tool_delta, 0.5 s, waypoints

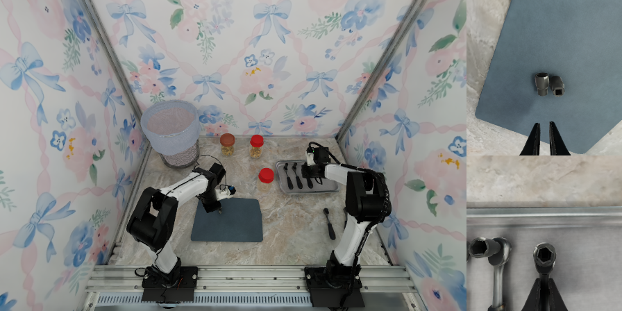R 390 867 592, 1 84 53, 100 -3 3, 10. L -92 844 380, 3 100 -1, 43 -2 -90, 9. Camera 901, 0 78 63, 100 -1 0

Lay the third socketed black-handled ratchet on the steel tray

R502493512505503498490 L500497497503501500499
